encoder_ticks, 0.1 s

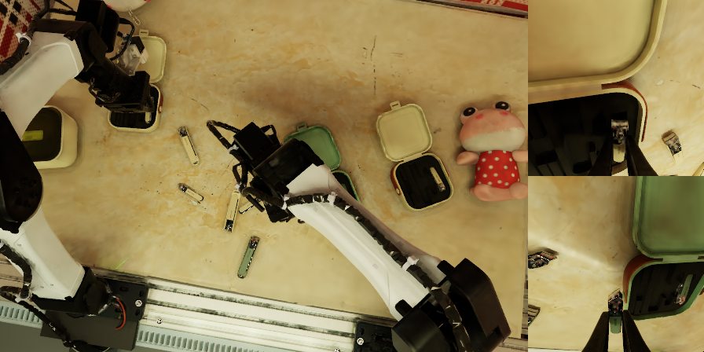R joints 50 116 87 -69 8 18, 240 -54 63, 0 -18 -98, 52 -84 15, 11. L joints 3 122 89 -58 14 -2, 392 289 28, -2 -25 -97, 9 -96 25, 11. Camera 153 -4 750, 18 3 -98, 16 -99 0
2614,3363,3040,1259,2137,2255,11,2081,3439,3057,1390,2213,2023,11

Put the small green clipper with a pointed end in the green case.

2540,3259,2932,1313,2207,2193,0,2079,3429,3067,1381,2219,2026,0
